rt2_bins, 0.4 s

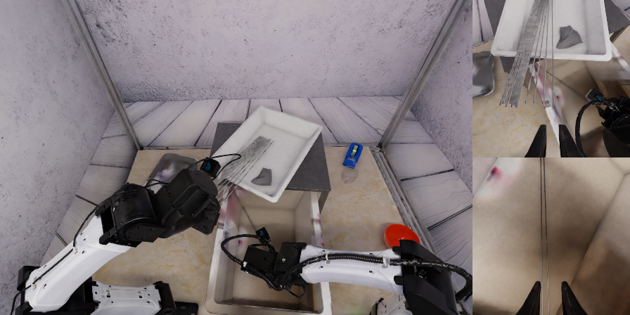R 145 -28 84, 44 -1 -90, 46 -86 24, 24. L 176 152 351, 64 -27 -72, -40 -92 -1, 11. Camera -150 43 883, 67 9 -74, 9 -100 -4

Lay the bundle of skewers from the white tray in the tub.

0 119 124 163 141 134 131 190 128 128 128 128 128 128 226
